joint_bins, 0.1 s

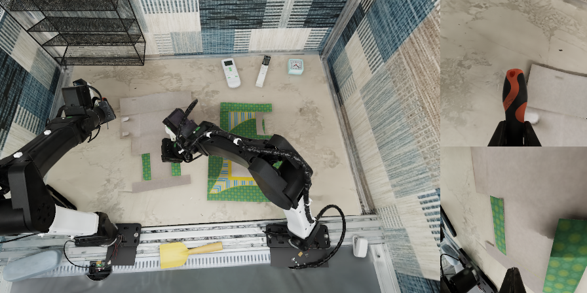R joints 53 119 84 -25 -28 50, 241 135 60, -11 64 -76, 11 -75 -65, 0. L joints 6 90 52 -10 -4 -17, 409 359 93, 64 14 -75, 36 -93 13, 17. Camera -11 -49 807, 37 0 -93, 1 -100 1

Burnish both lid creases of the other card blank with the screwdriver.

128 128 128 128 128 128 0 135 136 121 152 136 139 0
